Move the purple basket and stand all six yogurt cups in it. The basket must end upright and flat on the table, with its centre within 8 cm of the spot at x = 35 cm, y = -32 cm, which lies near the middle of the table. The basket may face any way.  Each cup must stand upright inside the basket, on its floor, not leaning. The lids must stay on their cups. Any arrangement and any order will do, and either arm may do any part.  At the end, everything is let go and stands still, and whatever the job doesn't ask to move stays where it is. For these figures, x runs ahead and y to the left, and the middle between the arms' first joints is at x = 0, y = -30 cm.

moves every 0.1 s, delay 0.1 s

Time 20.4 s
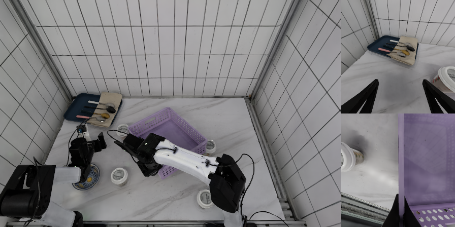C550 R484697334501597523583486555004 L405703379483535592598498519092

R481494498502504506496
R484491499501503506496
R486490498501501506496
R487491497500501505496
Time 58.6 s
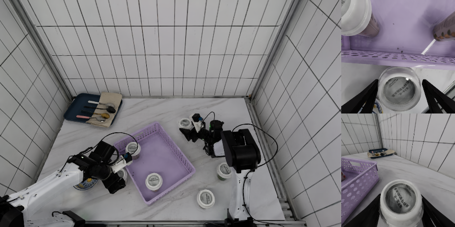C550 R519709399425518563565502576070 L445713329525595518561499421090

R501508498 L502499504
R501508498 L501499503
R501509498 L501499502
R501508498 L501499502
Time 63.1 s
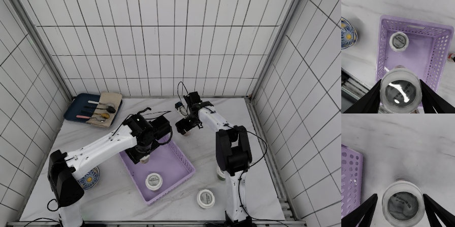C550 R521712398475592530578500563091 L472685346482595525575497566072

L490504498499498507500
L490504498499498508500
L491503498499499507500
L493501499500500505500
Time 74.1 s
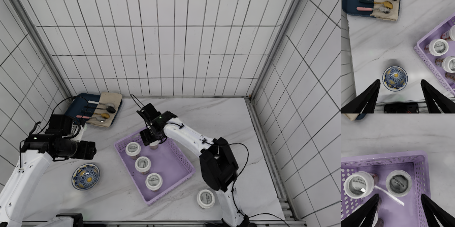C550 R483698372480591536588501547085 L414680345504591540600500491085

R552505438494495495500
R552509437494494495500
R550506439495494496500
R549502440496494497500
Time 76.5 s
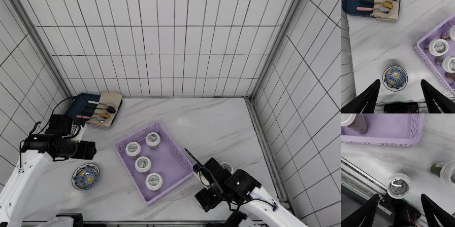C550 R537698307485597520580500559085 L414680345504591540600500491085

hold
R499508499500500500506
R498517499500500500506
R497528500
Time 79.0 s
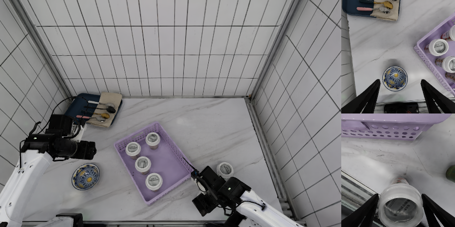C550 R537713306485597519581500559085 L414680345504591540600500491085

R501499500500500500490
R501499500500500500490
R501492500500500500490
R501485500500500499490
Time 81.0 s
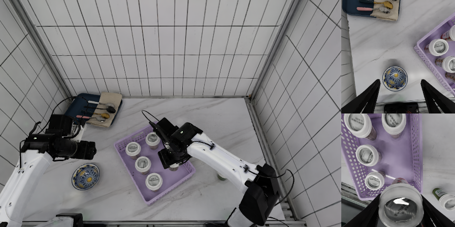C550 R504686337490598519590501543071 L414680345504591540600500491085

R498496504502502500500
R498496504
R498496504
R498497503
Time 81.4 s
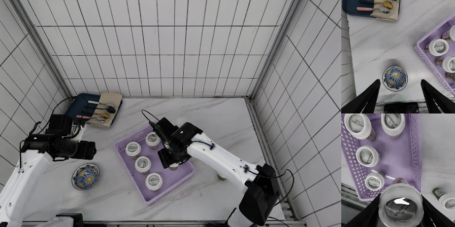C550 R503685338490597521591501542071 L414680345504591540600500491085

hold
hold
hold
hold
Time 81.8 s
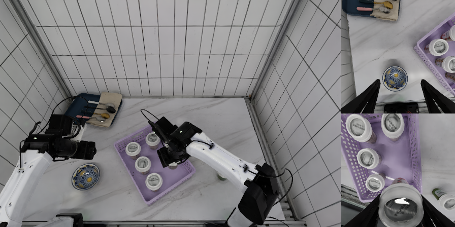C550 R503685338490597522591500541071 L414680345504591540600500491085

hold
R502512500
R504523501
R504541501
R504550502
R500549505502500502500
R496544508504500504500
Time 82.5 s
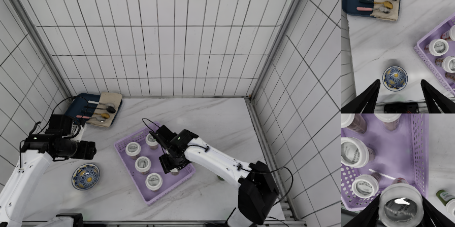C550 R505696337494598518591498541071 L414680345504591540600500491085

R494534509504500504500
R495528509504500504500
R497519508503500503500
R499514506503500502500
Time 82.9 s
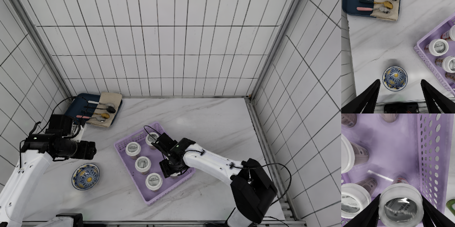C550 R504709337492598520591499541071 L414680345504591540600500491085

R500510504
R502508503
R503507502
R504507501
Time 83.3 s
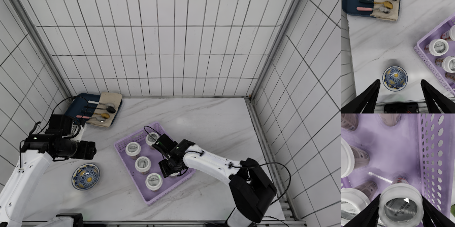C550 R503710338490597522591500541071 L414680345504591540600500491085

R504507500
R504507500
R504506500
R502503500
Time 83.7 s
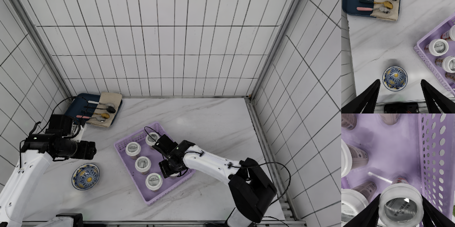C550 R504711338490597522591500541071 L414680345504591540600500491085

hold
hold
hold
hold
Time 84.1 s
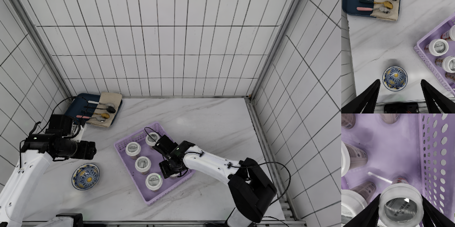C550 R504711338490597522591500541071 L414680345504591540600500491085

hold
R501500500499500500516
R501500500499500500516
R500500500499500500510
hold
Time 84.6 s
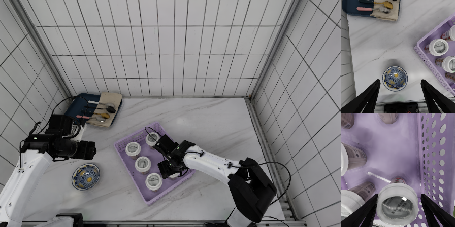C550 R504711339491597522591500541085 L414680345504591540600500491085

R499493499
R499486499
R503469499
R507455499
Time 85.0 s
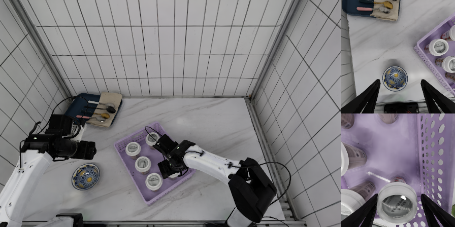C550 R504710339491597522591499541085 L414680345504591540600500491085

R522455497
R537461494498501500500
R558475491496501499500
R569487489495501499500
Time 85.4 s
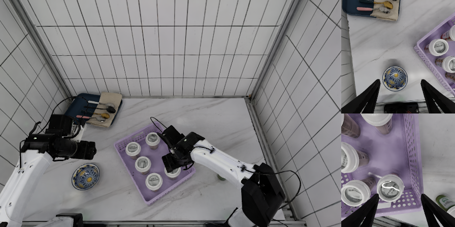C550 R511699341491597523592499539085 L414680345504591540600500491085

R578496486494500498500
R579499484493498498500
R575498486494497499500
R571499486494495500500
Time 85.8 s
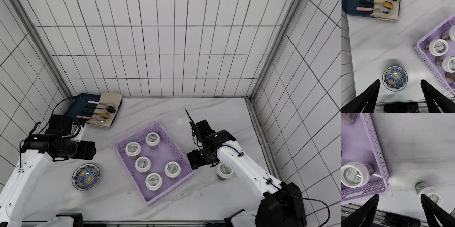C550 R538697340495598520595498531085 L414680345504591540600500491085

R558500486495494500500
R546500487495492501500
R526503488496491502500
R513505490497492503500
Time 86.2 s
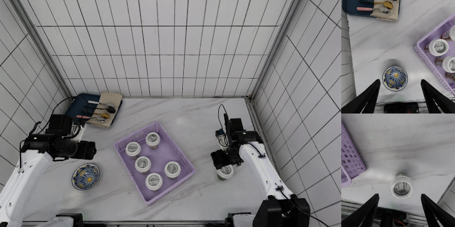C550 R561697339498599516596497527085 L414680345504591540600500491085

R501504491498493503500
R497502492499495503500
R495500494499497503500
R495499495500498503500
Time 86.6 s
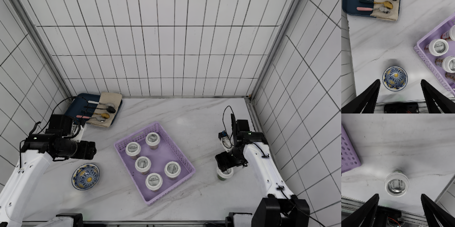C550 R563698338497599515594498533085 L414680345504591540600500491085

R495499495500499503500
R495499495500499503500
R495499496
R497498497
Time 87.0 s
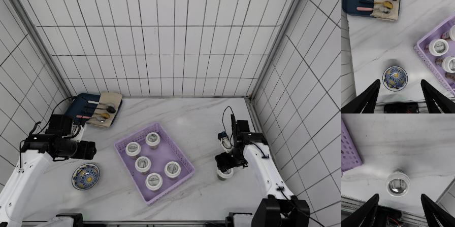C550 R563698337496599515594499534085 L414680345504591540600500491085

R498499498
R499500498
hold
hold
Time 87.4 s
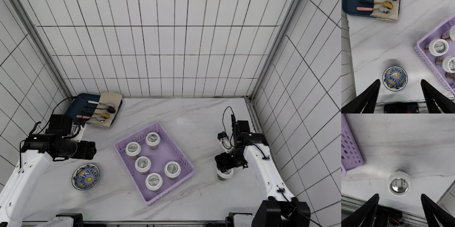C550 R562698337494599515594500534085 L414680345504591540600500491085

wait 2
R500509500500500500506
R500518501500500500506
R500528502
R500532507
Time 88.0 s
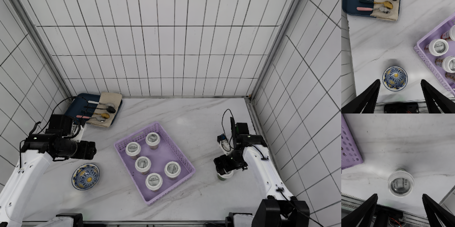C550 R562702335494599512594501534091 L414680345504591540600500491085

R500529510503500500500
R501524512504500500500
R501517513504500500500
R500512512504500500500
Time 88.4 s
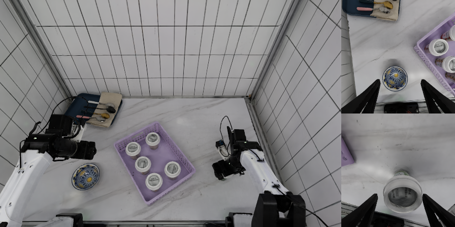C550 R562711334494599511594502534091 L414680345504591540600500491085

R500507510503500500500
R500504508
R500503506
R500503505
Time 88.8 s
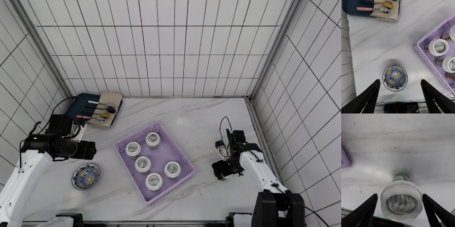C550 R562712335494599514594501534091 L414680345504591540600500491085

R500503505
R500503504
R500502503
hold
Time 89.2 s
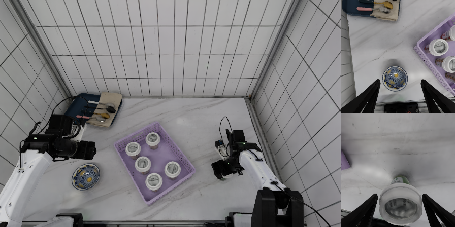C550 R562713336494599514594501534091 L414680345504591540600500491085

hold
hold
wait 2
R500500499500500500495
R500499499500500500495
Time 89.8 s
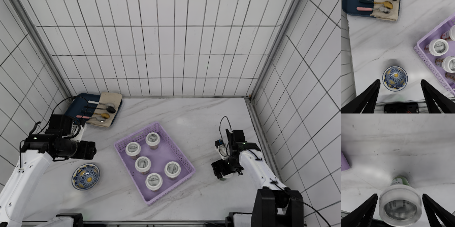C550 R562713337494599515594500534090 L414680345504591540600500491085

R500499499500500500490
R500499499500500500490
R500499499500500500490
R500499499500500500490
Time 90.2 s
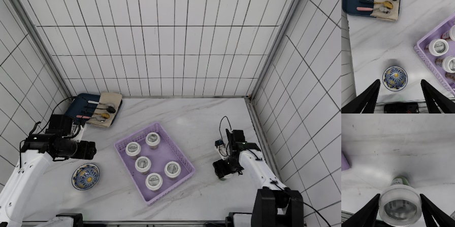C550 R562713337494599515594500534079 L414680345504591540600500491085

R499491499500500500490
R499483500500500499490
R490460503500500499495
R481438509501499499495
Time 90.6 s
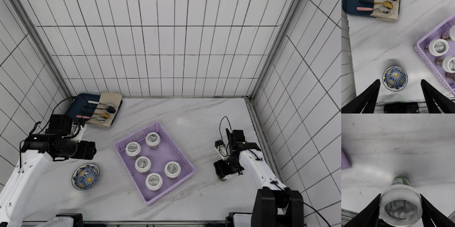C550 R562712336494599512594501534071 L414680345504591540600500491085

R460426517503498499495
R446428515501498499505
R432452513496499499500
R428472514494501498500
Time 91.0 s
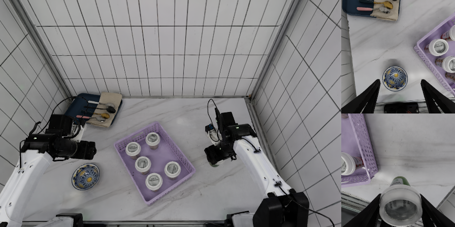C550 R546689344491598519591500542071 L414680345504591540600500491085

R425489516495502497500
R425495521498503497500
R424495525501503498500
R424494528502502498500
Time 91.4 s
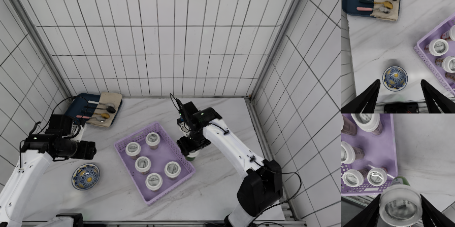C550 R519686349491599511588502548071 L414680345504591540600500491085

R434494525502502499500
R444495521502502498500
R467495513502503498500
R482495508501502497500
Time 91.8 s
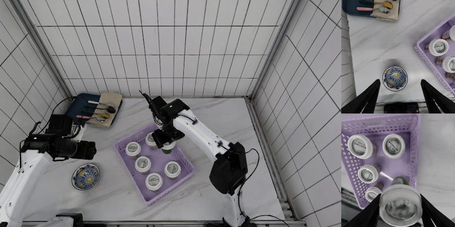C550 R495686358490599512587503549071 L414680345504591540600500491085

R495495503501502497500
R500495502502502497500
R501497501502501498500
R500497502502501498500
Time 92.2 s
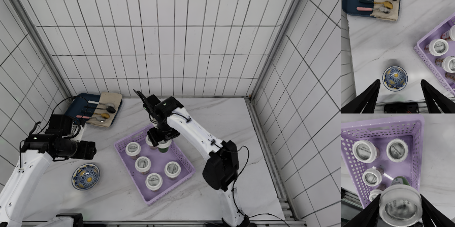C550 R493686359491599511588503548071 L414680345504591540600500491085

R499497502503501498500
R499497502503501498500
R499497503
R499497503
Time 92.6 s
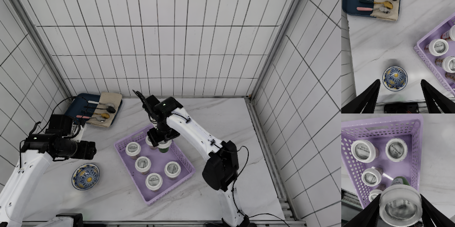C550 R493685358492599511588501548071 L414680345504591540600500491085

R500499503
hold
hold
hold
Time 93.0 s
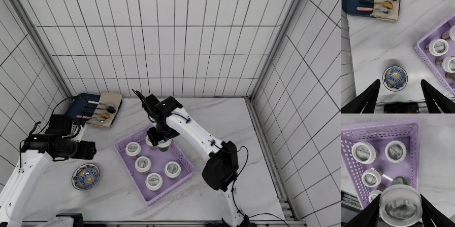C550 R493685359493599514588500547071 L414680345504591540600500491085

hold
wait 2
R498512498
R496523497
R496539497
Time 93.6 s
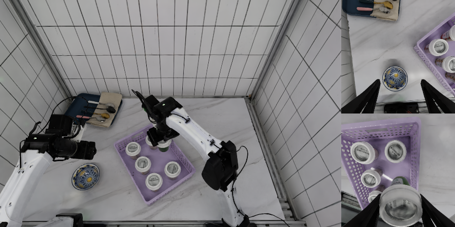C550 R493687359494599512588499547071 L414680345504591540600500491085

R495543499
R494539503504500505500
R493532507506500506500
R491518509507500508500
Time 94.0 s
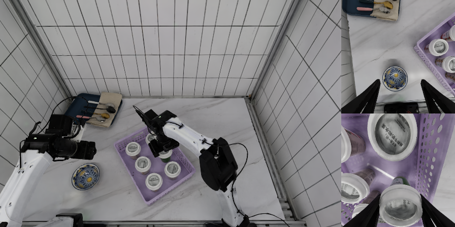C550 R494706356499600506588498548071 L414680345504591540600500491085

R491510509507500508500
R492502508506500507500
R494497506505500506500
R496496504504500504500
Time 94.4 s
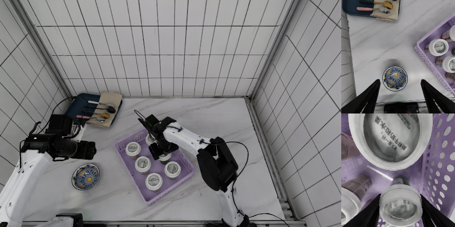C550 R493712357496599510588499548071 L414680345504591540600500491085

R498496502503500503500
R499496501502500503500
R499496500502500503500
R499496500502500503500
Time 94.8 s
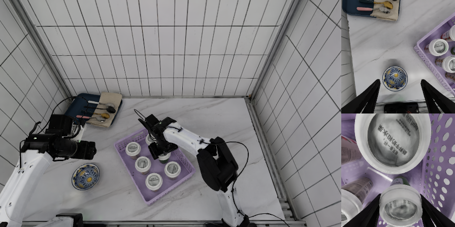C550 R492712358495599511588499548071 L414680345504591540600500491085

R499496500502500502500
R499496500
R499496500
R500496500
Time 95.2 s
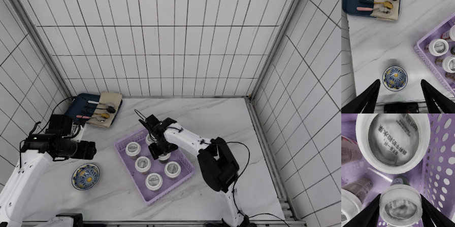C550 R492713358494599512588499548071 L414680345504591540600500491085

R500496500
R500496500
R500496500
R500496499
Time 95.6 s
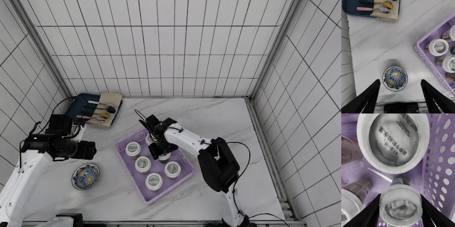C550 R492712358494599513588500548071 L414680345504591540600500491085

R500497499
hold
hold
hold
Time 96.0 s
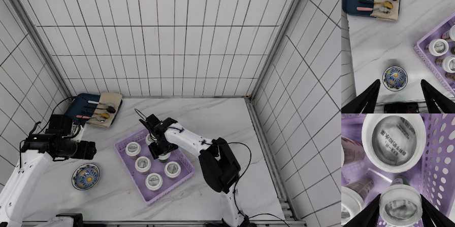C550 R492711358493599513588500548071 L414680345504591540600500491085

hold
R500500499499500500515
R500500499499500500515
R500500499499500500510
hold
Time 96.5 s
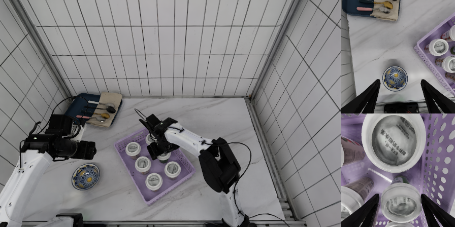C550 R492711358493599513588500547085 L414680345504591540600500491085

R500492500
R500485500
R508463500501501501500
R517446498502503501500
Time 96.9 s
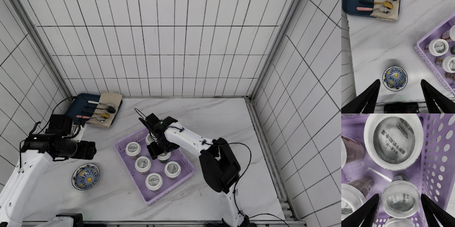C550 R492709358494599513588500547085 L414680345504591540600500491085

R539433494504507502500
R556428490505509502500
R577445487505513501500
R587466483505514500500
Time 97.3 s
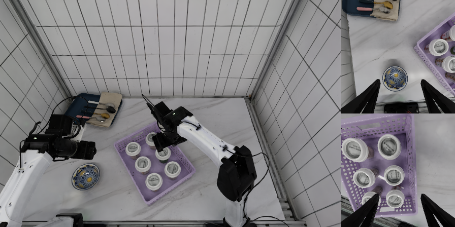C550 R502686356488597521591502542085 L414680345504591540600500491085

R591493480503514498500
R588506484505514498500
R584509488507513498500
R580507493509511499500
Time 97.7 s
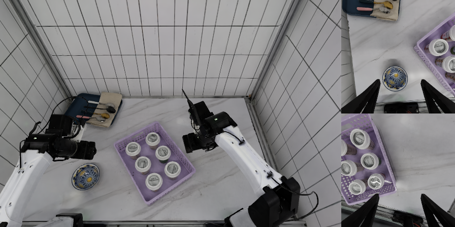C550 R528679349490596527597503525085 L414680345504591540600500491085

R569504498510508500500
R558504500509506500500
R537505503506501499500
R522505505504498499500
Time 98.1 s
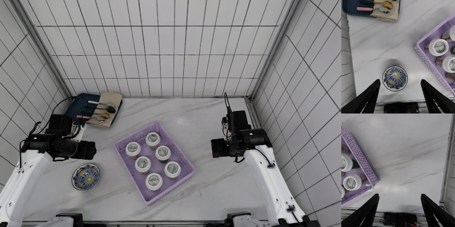C550 R557679344498593538600500505085 L414680345504591540600500491085

R509506507502496500500
R503506507501496500500
R501506507501497500500
R500505507
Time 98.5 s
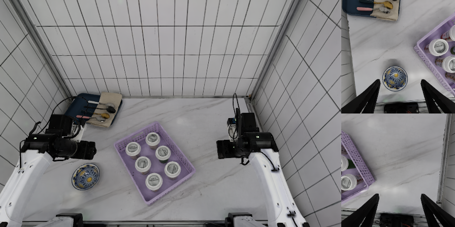C550 R561679344497592539600500506085 L414680345504591540600500491085

R501505507
R501505506
R501505506
R501504504
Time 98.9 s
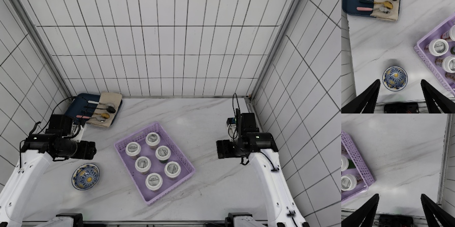C550 R561679344497591540600500508085 L414680345504591540600500491085

R500503503
R500503502
R500503500
hold
